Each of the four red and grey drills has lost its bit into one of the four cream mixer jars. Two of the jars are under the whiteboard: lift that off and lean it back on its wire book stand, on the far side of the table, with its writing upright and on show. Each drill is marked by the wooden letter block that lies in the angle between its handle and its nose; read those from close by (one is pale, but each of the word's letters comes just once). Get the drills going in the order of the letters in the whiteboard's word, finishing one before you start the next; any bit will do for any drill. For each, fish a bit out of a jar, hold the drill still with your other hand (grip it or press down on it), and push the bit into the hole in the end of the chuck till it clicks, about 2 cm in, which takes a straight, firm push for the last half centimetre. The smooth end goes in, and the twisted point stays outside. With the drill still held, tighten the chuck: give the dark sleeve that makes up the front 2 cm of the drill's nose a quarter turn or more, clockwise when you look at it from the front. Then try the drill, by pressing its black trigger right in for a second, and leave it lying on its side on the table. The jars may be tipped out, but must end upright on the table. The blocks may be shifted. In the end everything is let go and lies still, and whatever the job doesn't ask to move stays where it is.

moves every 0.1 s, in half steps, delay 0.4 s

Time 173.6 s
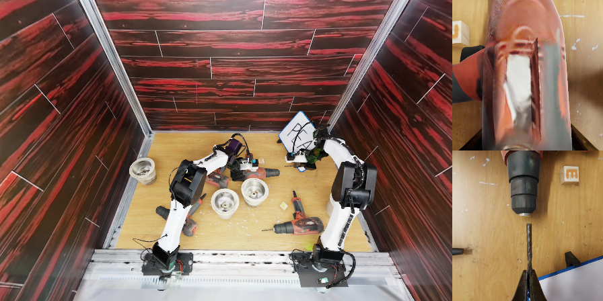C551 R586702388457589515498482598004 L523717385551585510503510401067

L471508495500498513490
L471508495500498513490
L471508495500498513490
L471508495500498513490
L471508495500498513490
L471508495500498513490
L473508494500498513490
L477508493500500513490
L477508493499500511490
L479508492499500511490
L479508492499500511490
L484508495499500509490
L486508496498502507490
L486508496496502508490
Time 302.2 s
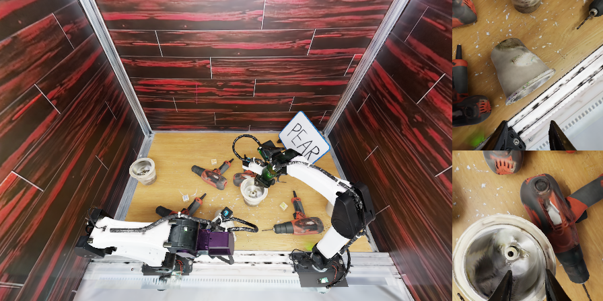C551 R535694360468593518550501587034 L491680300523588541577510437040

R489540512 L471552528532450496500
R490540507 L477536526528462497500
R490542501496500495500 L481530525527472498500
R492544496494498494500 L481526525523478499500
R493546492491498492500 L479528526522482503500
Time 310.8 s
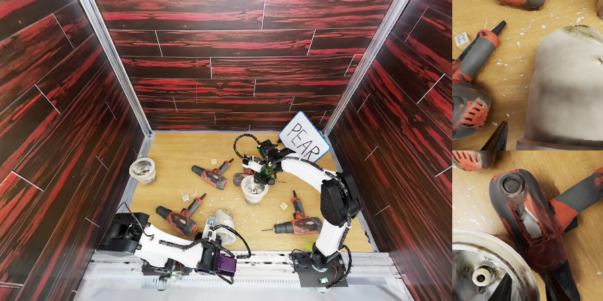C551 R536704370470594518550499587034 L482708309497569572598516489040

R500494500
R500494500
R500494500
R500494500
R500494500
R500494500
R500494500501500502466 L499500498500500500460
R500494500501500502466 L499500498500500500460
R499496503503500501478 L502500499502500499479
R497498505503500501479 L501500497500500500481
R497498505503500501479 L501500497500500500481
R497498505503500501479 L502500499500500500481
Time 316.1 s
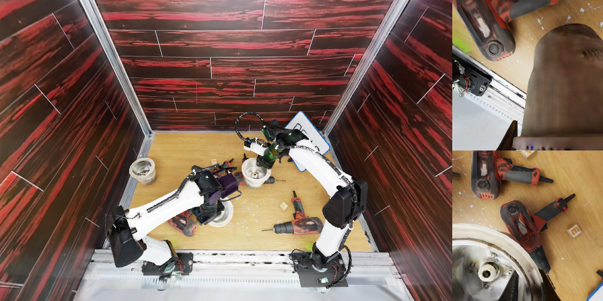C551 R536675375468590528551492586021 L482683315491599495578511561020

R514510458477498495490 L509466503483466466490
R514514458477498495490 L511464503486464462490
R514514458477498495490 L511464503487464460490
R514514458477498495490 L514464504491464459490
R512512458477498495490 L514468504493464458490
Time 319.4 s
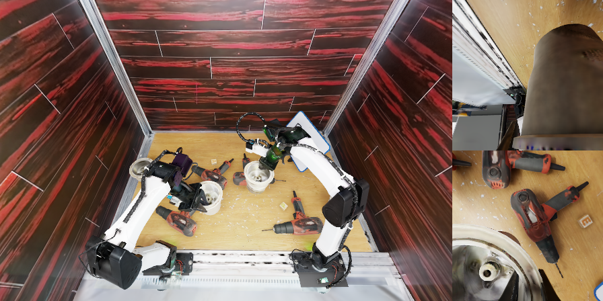C551 R538675369469593519550499586021 L480674322554583486523501597020

R546498540502530499490 L425500541501454502490
R546498540502530499490 L422500533498454501490
R545498542502530499490 L421500527500454500490
R546496544502530499490 L419500517500454500490
R544492545502530499490 L420500513501454502490
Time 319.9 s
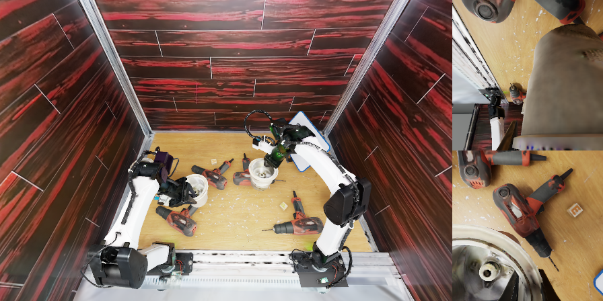C551 R545676374472594522562500578021 L467674331556583503494501600020

R544488547504530501490 L420498505501454502490
R544486545504530501490 L420498500500454500490
R545488542504530499490 L420500492498454501490
R545488542504532499490 L422500487497454499490
R544490540502532499490 L426500479497456499490
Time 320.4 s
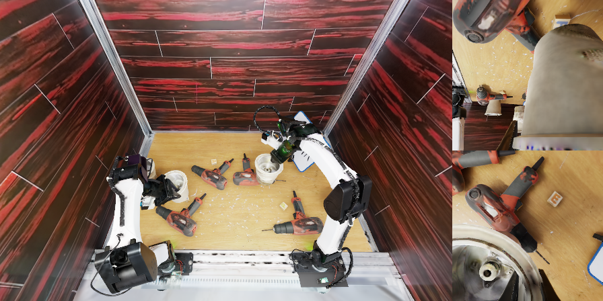C551 R554678381477594526575500566021 L449674336551583522460500592020

R546490540502532499490 L430500472497456499490
R546490540502532499490 L434500464497456499490
R547490535501532497490 L439500459497456499490
R547490535501532497490 L444500455497456499490
R545490536501532497490 L447500452497458499490
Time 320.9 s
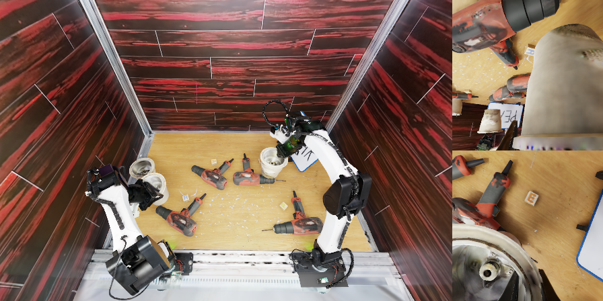C551 R563677388482594530586500552021 L431674335540583539431499572020

R546496538502532499490 L448506449500458500490
R547500542504532499490 L449512447501458502490
R546512544506532500490 L453524446501458502490
R545520549508530499490 L453532446501460504490
R537536551511526501490 L458550455500466506490
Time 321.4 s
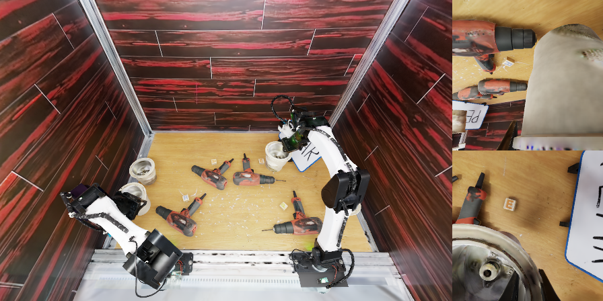C551 R571677395488594533594499535021 L416674326524583551410499543020

R532556548510522499490 L463564462501472508490
R520548538508516499490 L474546479501486510490
R512552525506510498490 L482546489501494508490
R508546518506506498490 L487546498501500508490
R509540514506506498490 L491546499500502506490
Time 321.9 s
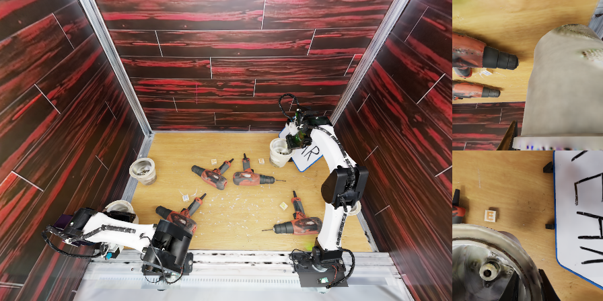C551 R578682402493593536598500520021 L408681314507583555401501512020

R508532512506504498490 L494542500
R507524517510504499490 L492534501500502506490
R507516517510504499490 L490526501500502506490
R507512515508504498490 L492522501
R507504515508504498490 L494518500
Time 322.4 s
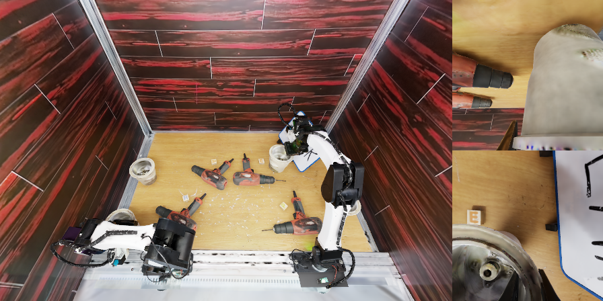C551 R580695402495594533599500516021 L407692312504583556400501506020

R507504515508504498490 L497520499
R507504508506504498490 L497514499499502503490
R507506508506504498490 L496512499
R507506508506504498490 L496512499
R507502510506504498490 L497512499
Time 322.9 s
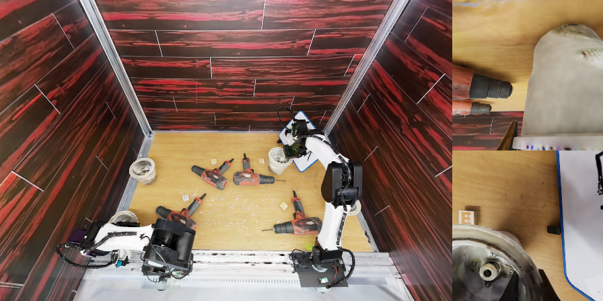C551 R580700402495594534599500516021 L407697312504583556400500506020

R507500508506504498490 L499512498498502501490
R507502508504504499490 L501516497
R507502508504504499490 L501516497
R507502508504504499490 L501516497
R507502508504504499490 L499516498
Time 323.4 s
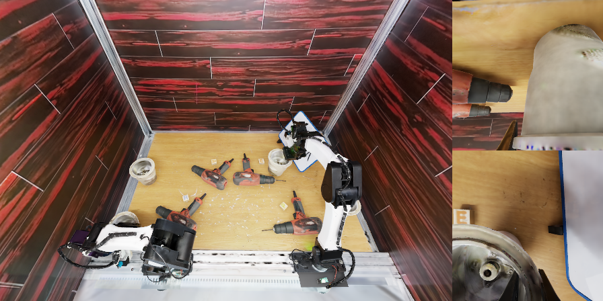C551 R580703402495594533599500516021 L407699312503583556400500506020

R507502508504504499490 L500516500
R507502508 L499514498
R507502508 L499512498
R504502507 L499512498
R504502507 L499512498
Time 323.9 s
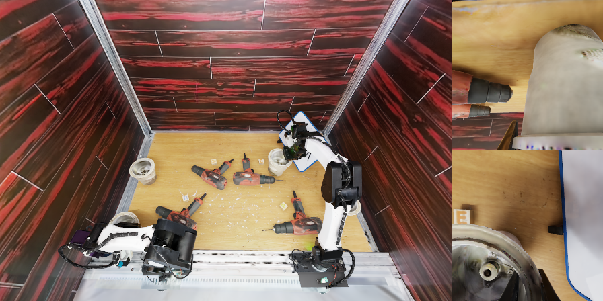C551 R580703402495594533599500516021 L407699312502583556400499506020

R504502507 L499512498
R504502507 L499512498
R504502507 L499512498
R504502507 L499512498
R504502507 L499512498
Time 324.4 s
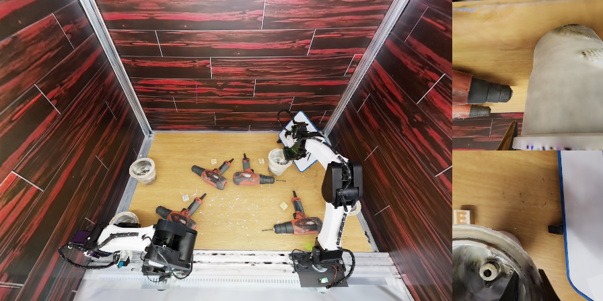C551 R580703402495594534599500515021 L407699312502583556400499506020

R504502507 L499512498
R504502507 L499512498
R501500504502500499520 L500506500499502498521
R500498500500500500520 L500498500500500500521
R500498500500500500518 L500498500500500500518
R499498490 L505500496
R500498481491498499500 L512498492496502495500
R501494477489498499500 L518496490496504493500
R502478466489498497500 L524480478495506491500
R503462457487498498500 L526464471494506489500
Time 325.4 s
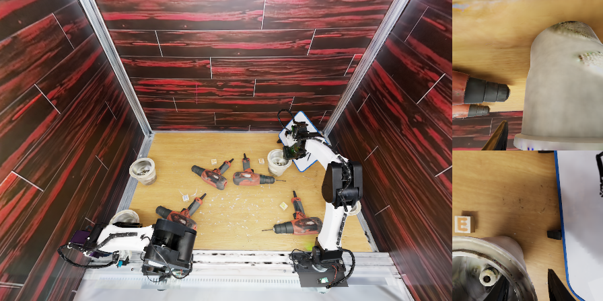C551 R580703404494593537599501514039 L406699313501582558400497506039

R505436450487498498500 L520440464495504491500
R506408446487498498500 L518426465497504490500
R502390453494494500500 L520422477501510496500
R498390454496490499500 L522422491504516499500
R497418451494484500500 L531434513508528504500
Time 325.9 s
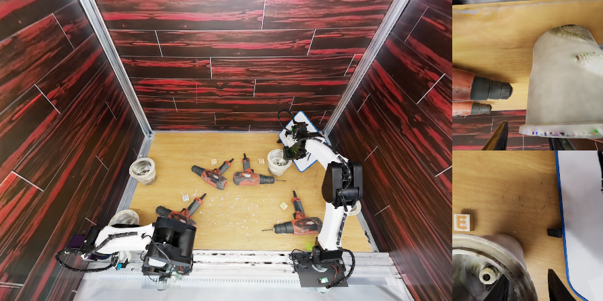C551 R580703402495594535599501514040 L407696310502582558400498506039

R493444446490480501500 L536442526511536507500
R492464442487476500500 L541454537514544510505
R488470443488474502500 L542460541514548512505
R486470444490472503500 L541464542516548516500
R486470442490472503500 L539464542516548518500
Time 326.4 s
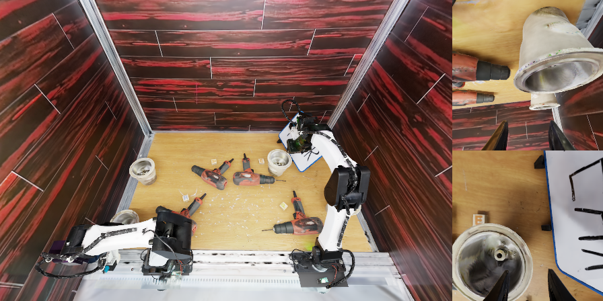C551 R581687402494592538599500515040 L406682307500580560401491512039

R487476439489472504500 L538466540517548520500
R485484440487472504500 L537468538517548520500
R484490438487472504500 L537472537517546520505
R484490438487472504500 L537474537517546520505
R484488438487472504500 L535476537519548521500
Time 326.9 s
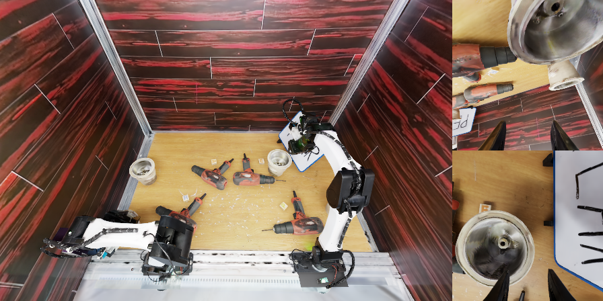C551 R581684398490592537597500525040 L411677316510574567411477539044

R483486440489472504500 L533478538520548523500
R484488438489472504495 L531480536520546523500
R484490438489472504495 L528482535520546523500
R484488438489472506500 L528486535519546521500
R483488440487472506500 L528488535521546521500
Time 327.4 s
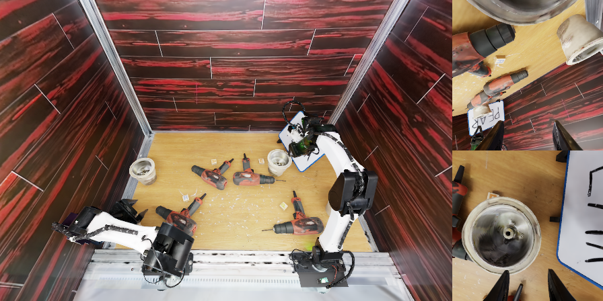C551 R580684395486593535594502534040 L418674323521568570427463558048

R482490438487470506500 L530490535522548522506
R482490438487470506500 L529492533522546522506
R482492437487470506500 L529494533522546522505
R482490437489472506500 L529496533522546522500
R482490437489472506500 L531498532524548522500
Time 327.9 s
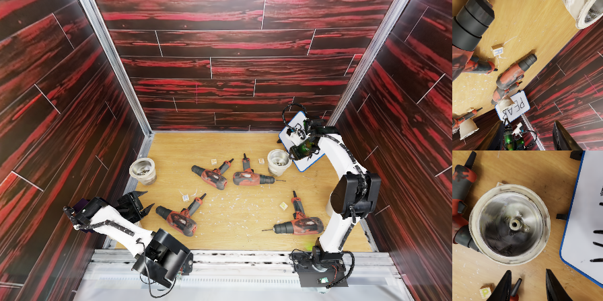C551 R579685390481593532589503545035 L425672331536562570456445571049

R482490437489472506500 L531498532524548522500
R482490438489472506500 L531498532524546522500
R482492437487472506500 L531496532524546522500
R482494437487472506500 L531496532526546523500
R481492435488472508500 L532496534526546523500
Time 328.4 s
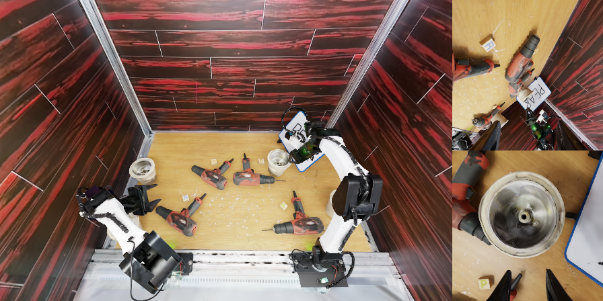C551 R578686386476593528583504556035 L431671337549558565486432572055

R481492435488472508500 L532494534528546523506
R481492435490472507500 L530494535528546523506
R479492435490472507495 L530494535530546522505
R479492435490472507495 L532496536530548522500
R481492439490472507500 L534498535531548524500
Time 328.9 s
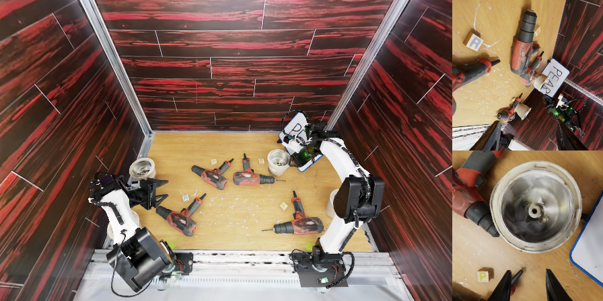C551 R578687382473593525576505565035 L439673343562556556514423562056

R480492437490472507500 L534498535531546524500
R480494437490472507500 L534500533531546524500
R479494435490472509500 L534502533530546522500
R479494435490472509500 L534506535531546524500
R480494437490472509500 L534510533531546524500
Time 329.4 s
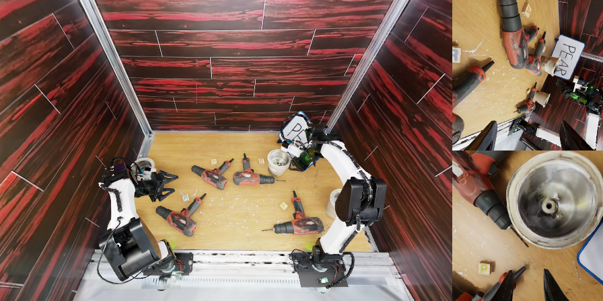C551 R576689378469593521568506573031 L447674349571555544539418541062

R478492438490472509500 L536510533531546526506
R478492438492472509500 L534512533531546526506
R478492438492474509500 L534514535531546526505
R478492438492474509500 L534516535529546526500
R477492440493472511500 L536518533531546526500
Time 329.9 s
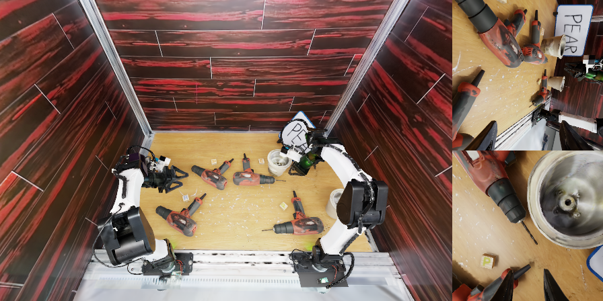C551 R575691373466592518560507580031 L455675354576555533553417516062

R476494438493472511500 L536518533531546526500
R476496438493472511500 L535520531531546526500
R476494438493472511500 L536520533531546526500
R476494438493472511495 L538522532531546526500
R476494438493472511495 L538524532531546524500
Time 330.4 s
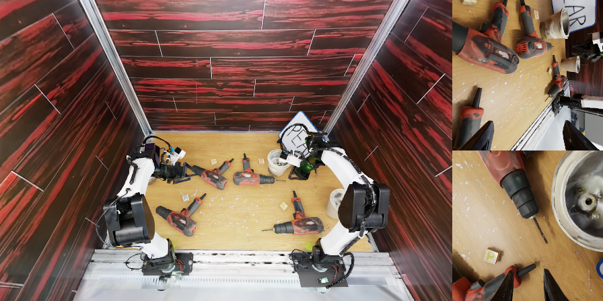C551 R574693368463592514550507586031 L465677360578559520562424481068

R476496436493472511500 L539526532531546524506
R476494438493474511500 L538528532533546523506
R476494438493474511500 L539530532533546523505
R474494439491474511500 L540530533533546523500
R472496438491472511500 L540532533533546523500
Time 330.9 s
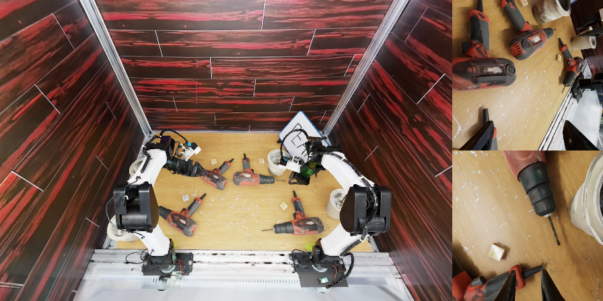C551 R573696363461591510540507591026 L474680365576565509560437450070

R472498438491472511500 L542534533533546523500
R471498436491472511500 L541538531533546523500
R471496436493472511500 L542538533533548523500
R471496436493472511500 L544542532533548525500
R471498436493472511500 L544546534533548523500
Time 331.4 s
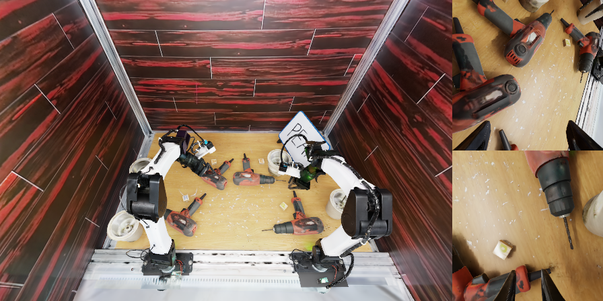C551 R572699358458591507530506595026 L483685370570571500547454425075

R472500438491472511500 L545550530531546524506
R472502438491472511500 L543552530531544524506
R474496445491478511500 L529540524525534519500
R475492447491480511500 L526536521520528517500
R476490451490482509500 L523532520518524515500
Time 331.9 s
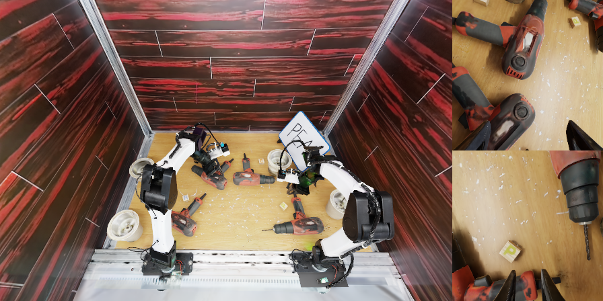C551 R570702353457590504519505598026 L494691375562578495525474407077

R475492449488482510500 L523532520517522514500
R477492448488484510500 L520532517514520512500
R480490452487486511500 L517526514510516512500
R481488454486486509500 L515522514509512510500
R481486454486488509500 L512520513507510510500
